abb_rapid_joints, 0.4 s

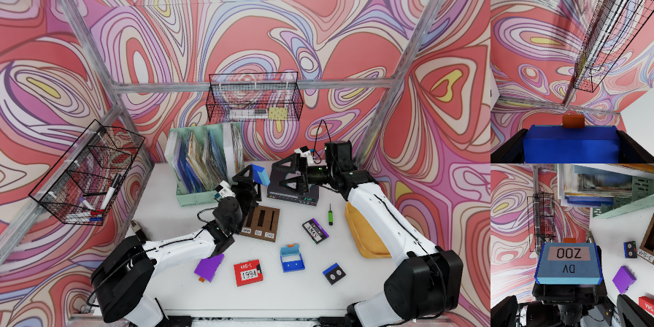R joints 11 89 82 -28 -61 54, 360 -86 329, 22 94 -26, 2 -27 -96, 90. L joints -48 94 53 48 -27 -101, 382 0 303, 93 -33 13, -3 28 96, 79. Camera -89 3 843, 70 3 -71, 1 -100 -3
T_ROB_R: MoveAbsJ [10.8,89.3,82.0,-27.9,-61.1,53.9], vmax, fine, tool0;
T_ROB_R: g_MoveTo 89.8;
T_ROB_L: MoveAbsJ [-47.7,93.7,53.4,48.3,-27.4,-101.0], vmax, fine, tool0;
T_ROB_L: g_MoveTo 78.6;

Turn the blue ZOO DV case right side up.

T_ROB_R: MoveAbsJ [10.8,89.0,82.1,-28.1,-60.9,53.8], vmax, fine, tool0;
T_ROB_L: MoveAbsJ [-47.7,93.8,53.5,48.3,-27.1,-100.6], vmax, fine, tool0;
T_ROB_L: g_MoveTo 38.2;
